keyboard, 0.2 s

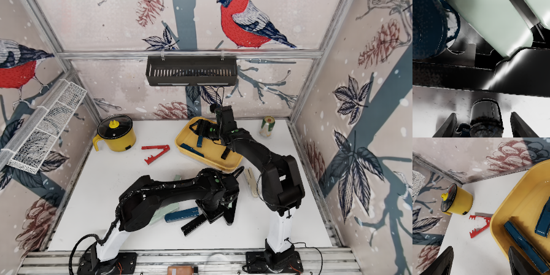R -42 661 608, -72 45 53, 65 70 29, 59. L 8 848 302, -7 100 -3, 57 1 -82, 57. Camera 869, 0 76 65, 100 0 0

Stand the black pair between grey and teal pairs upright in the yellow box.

L> x13
